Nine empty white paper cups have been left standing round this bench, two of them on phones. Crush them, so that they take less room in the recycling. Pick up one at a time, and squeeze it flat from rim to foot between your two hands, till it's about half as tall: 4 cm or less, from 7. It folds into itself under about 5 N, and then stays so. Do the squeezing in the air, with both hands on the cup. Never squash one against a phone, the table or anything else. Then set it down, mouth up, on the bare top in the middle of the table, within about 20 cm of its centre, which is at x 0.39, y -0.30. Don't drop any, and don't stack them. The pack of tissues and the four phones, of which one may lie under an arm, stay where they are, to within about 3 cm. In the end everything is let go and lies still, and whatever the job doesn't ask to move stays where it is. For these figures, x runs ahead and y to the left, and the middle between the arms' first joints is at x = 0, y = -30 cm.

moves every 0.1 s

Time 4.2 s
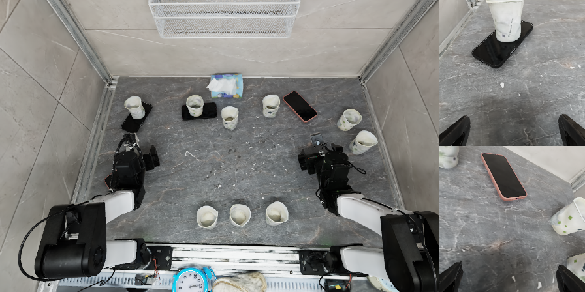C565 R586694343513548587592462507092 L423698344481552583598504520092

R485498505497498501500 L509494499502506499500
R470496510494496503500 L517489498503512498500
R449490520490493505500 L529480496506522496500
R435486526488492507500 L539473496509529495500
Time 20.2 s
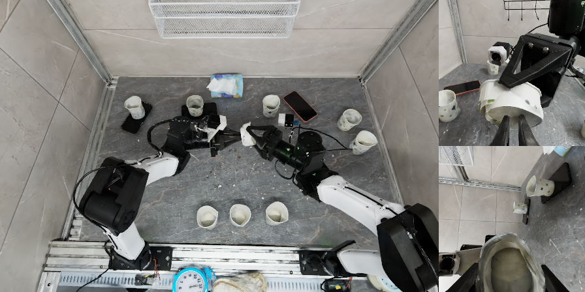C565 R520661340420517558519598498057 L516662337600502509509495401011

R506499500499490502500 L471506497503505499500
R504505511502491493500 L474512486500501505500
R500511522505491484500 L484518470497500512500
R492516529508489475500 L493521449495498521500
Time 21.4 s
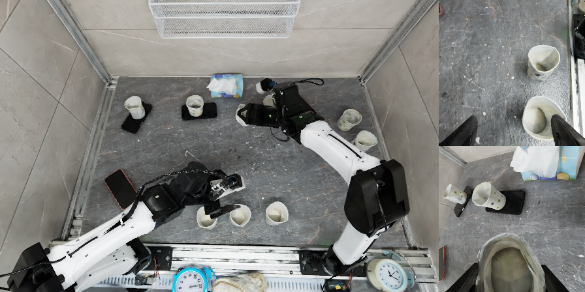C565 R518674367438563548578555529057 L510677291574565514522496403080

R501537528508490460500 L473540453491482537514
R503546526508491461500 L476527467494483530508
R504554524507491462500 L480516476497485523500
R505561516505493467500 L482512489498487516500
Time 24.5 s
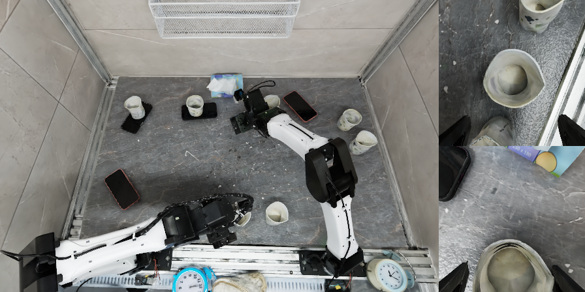C565 R519703378475583550589500545079 L505689278543588518538501407091

R500489500 L511503504
R500486501 L511504504
R500483501 L511504505
R500483501 L511504505
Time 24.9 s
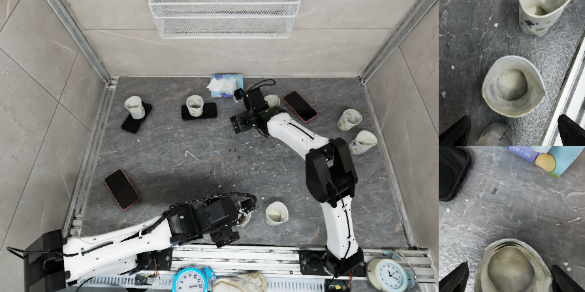C565 R519702378475583549589500545079 L507690279543588518537501407091

R500482500 L511503505
R500480500 L512503505
R500479501 L511503505
R500477501 L511504505
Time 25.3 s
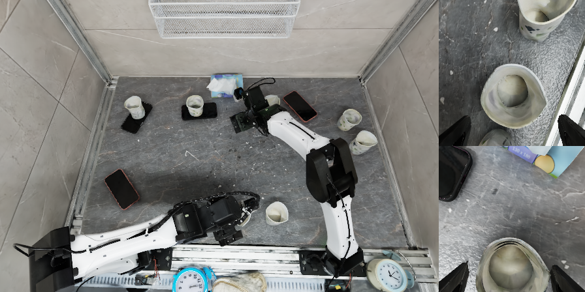C565 R519701378475584549589500545079 L509691280543588518538501407091

R500476501 L511505505
R500476501 L511505505
R500474501 L511504505
R500472501 L511504505
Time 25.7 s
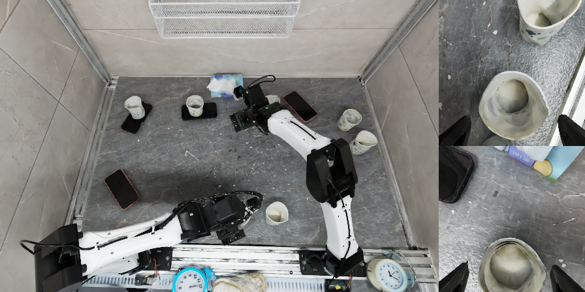C565 R519699378476584548589500545079 L511692280543588518538501407091

R500473500 L511504505
R500473500 L510504505
R500470501503500502500 L510505505
R500469501503500502500 L509504504
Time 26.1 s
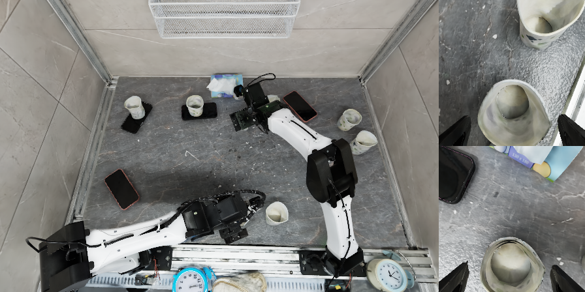C565 R519698378476585548589500545079 L513693281544588518538501407091

R500468501503500502500 L509504504
R500467501503500502500 L508503504
R500466501503500502500 L508503504
R500466500503500502500 L506503503500499499495
